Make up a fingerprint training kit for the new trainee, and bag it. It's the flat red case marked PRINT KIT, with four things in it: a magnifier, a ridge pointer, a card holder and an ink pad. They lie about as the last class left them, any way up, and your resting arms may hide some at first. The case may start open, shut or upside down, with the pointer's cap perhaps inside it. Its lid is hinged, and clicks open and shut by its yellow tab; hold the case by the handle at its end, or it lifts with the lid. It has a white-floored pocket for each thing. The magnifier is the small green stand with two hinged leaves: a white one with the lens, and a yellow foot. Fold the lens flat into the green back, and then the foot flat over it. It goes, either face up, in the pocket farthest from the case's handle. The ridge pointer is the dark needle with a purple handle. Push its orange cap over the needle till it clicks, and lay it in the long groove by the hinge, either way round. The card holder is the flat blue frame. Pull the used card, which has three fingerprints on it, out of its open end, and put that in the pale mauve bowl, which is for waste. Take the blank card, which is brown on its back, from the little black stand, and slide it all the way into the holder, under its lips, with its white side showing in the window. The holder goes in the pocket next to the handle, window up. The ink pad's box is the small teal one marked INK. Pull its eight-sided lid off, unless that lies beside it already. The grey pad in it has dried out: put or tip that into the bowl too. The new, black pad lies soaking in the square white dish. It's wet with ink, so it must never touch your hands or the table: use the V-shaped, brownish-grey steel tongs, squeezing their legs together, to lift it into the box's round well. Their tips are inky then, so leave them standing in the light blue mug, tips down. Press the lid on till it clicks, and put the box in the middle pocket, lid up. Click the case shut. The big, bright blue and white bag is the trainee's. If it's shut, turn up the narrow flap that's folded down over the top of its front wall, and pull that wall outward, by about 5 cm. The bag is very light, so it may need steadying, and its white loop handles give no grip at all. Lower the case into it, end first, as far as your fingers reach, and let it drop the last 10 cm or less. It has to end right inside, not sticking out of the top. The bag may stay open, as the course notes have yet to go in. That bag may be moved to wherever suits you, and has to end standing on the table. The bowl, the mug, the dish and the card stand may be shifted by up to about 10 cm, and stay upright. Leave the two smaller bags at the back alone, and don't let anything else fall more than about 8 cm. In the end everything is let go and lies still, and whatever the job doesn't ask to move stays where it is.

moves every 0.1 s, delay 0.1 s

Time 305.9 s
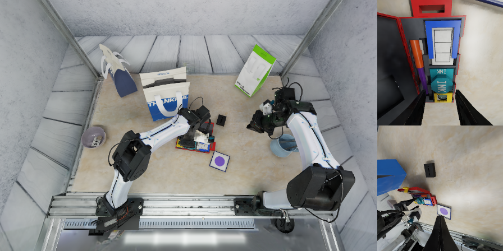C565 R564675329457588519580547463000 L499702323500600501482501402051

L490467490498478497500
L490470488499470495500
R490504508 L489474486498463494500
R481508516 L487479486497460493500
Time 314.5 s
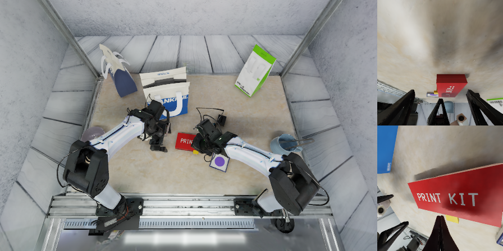C565 R505700316455587520579549463000 L474697321537593493516501599091

R519456527518484508500 L511504507
R519455528521481508500 L516504510
R517453527523478509500 L521501515
R514451527524476509500 L523499516504499499500
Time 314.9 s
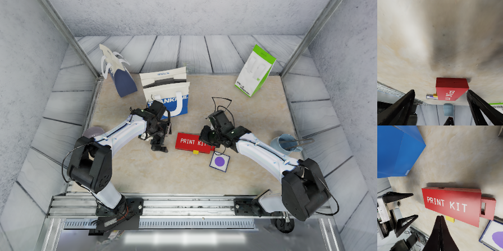C565 R513690324449581527580557479000 L474700322536593490516504599091

R513449527525475510500 L523499516504499499500
R506458517520480508500 L516499512503499499500
R504459517520480508500 L513500511503499499500
R504459519520479509500 L511502510503499499500
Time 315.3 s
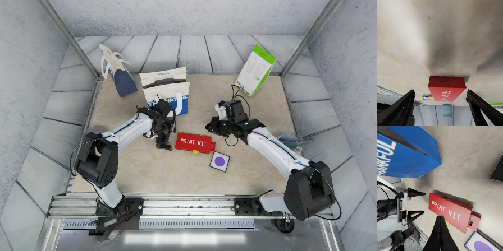C565 R519681333439573532578563503000 L479702325536593491516503599091

R502453528523477510500 L512504510503499499500
R501456535524477510500 L513505510503499499500
R496470522517481507500 L512501509503500499500
R491473520516481507500 L510498508504500498500
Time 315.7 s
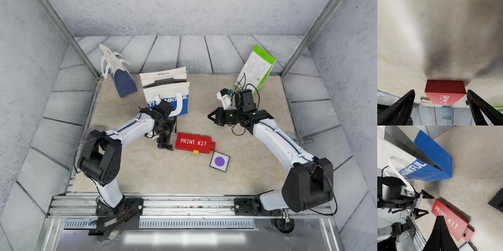C565 R521671343430563533571565527000 L480705325535593491516504599091

R489471523517481507500 L509495508504500498500
R490471523516484507500 L508494507503500498500
R491470527517484508500 L507495505
R491469527517483508500 L507495505
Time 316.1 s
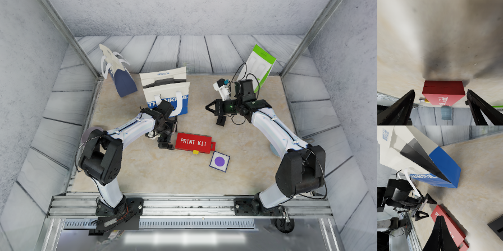C565 R518667351423556530563563545000 L481705326536593492516503599091

R492471525515485508500 L507495504
R493471525516484508500 L505496503
R493473521515484507500 L503498502
R492473522515485507500
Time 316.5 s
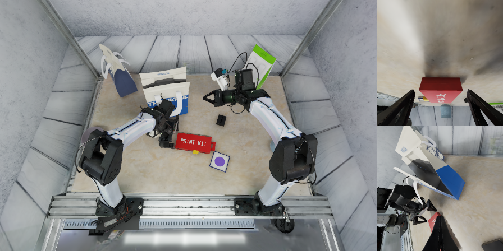C565 R515661361417548527554559560000 L482704327537593493516501599091

R496479512511488506500
R497482507508489506500
R498482507507490506500
R498482509508491505500
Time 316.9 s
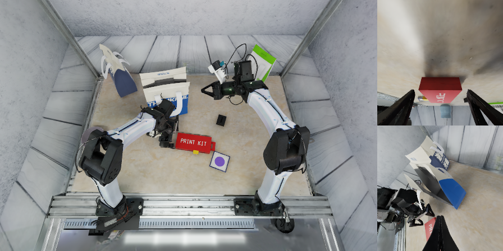C565 R513657368413543523545554571000 L482704327537593493516501599091

R500484507507492505500
R500486505506493505500
R501486505505493505500
R501487505505494504500
